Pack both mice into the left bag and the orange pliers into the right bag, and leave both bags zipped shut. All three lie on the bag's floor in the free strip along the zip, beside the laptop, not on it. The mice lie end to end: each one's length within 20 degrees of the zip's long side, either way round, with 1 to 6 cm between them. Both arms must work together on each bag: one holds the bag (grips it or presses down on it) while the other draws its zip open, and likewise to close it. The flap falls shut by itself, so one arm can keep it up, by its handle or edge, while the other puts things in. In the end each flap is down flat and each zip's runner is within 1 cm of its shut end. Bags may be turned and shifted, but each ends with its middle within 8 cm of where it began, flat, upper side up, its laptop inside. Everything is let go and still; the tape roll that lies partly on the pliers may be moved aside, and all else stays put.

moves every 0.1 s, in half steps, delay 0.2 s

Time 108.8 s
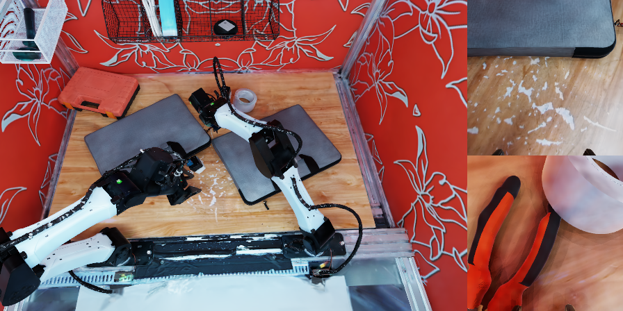C562 R496722414523578558595494470021 L473698333562572532546500411051

R521488541510498505500
R513508537506496504500
R511506539504494504500
R511508541502494502500
R515510543500494502500
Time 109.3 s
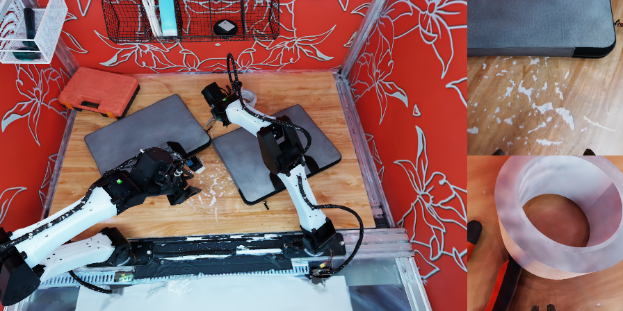C562 R505721420525576561594497466005 L473698333562572532546500411051

R514502547500492504500
R508490552502492506500
R506484554505492508500
R504484554505492510500
R508490550505494508500
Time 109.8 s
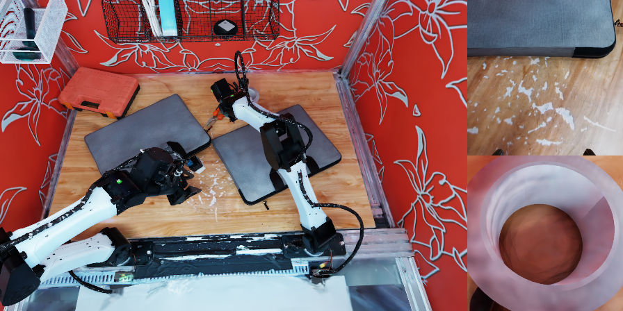C562 R512724427527576560594494465005 L473698333562572532546500411051

R503492536503496508500
R498492522503498508500
R477474488503500508500
R461456459503502508500
R441448436505508508518
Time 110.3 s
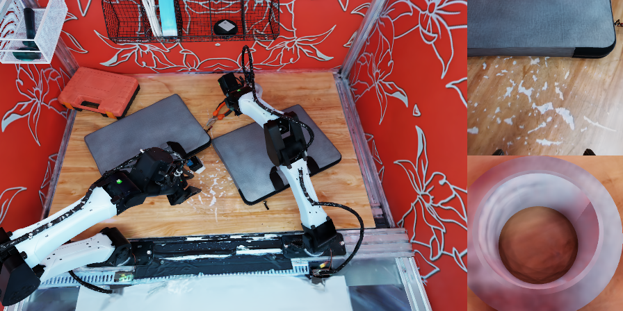C562 R517724433527575560593495463005 L473698333562572532546500411051

R420436420509510507518
R396424419515512511534
R394426420517514511525
R399432431517514511533
R402432445517512513521
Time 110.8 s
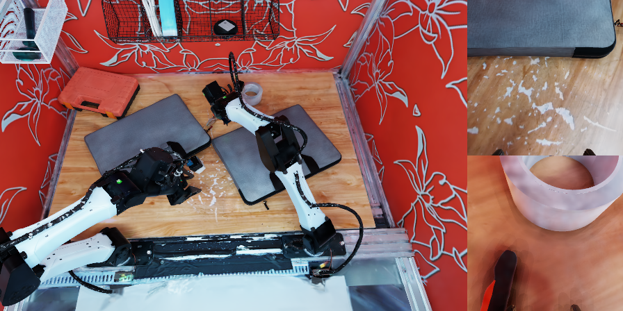C562 R505723420529576558592495461040 L473698333562572532546500411051

R417446462515510513522
R434476469511506509512
R466498478502506502506
R487502489
R496494496
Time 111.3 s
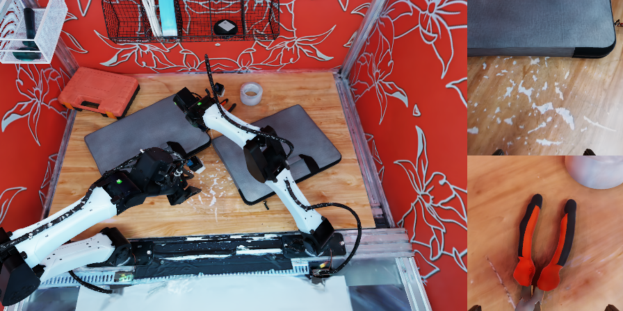C562 R485713411525572565590506458077 L473698333562572532546500411051

R498490496
R496488498
R494488500
R494490502
R498494502
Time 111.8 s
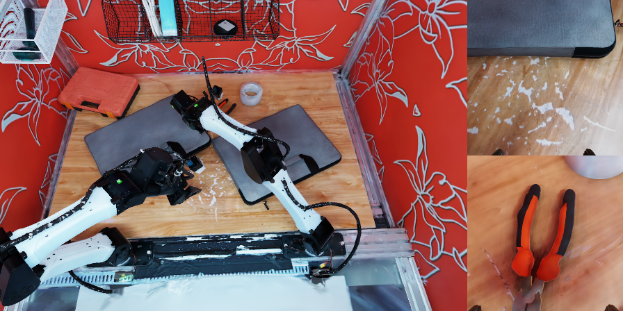C562 R485714410527572564590505456077 L473698333562572532546500411051

hold
R500504498
R500504498
R500504500
hold
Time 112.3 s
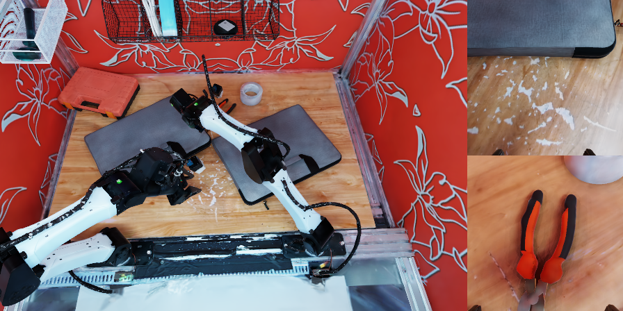C562 R484713411527572564589506456077 L473698333562572532546500411051

hold
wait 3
R499514516504502504500
R498530532507504508500
R501548544506504506500
R506562550506504504500
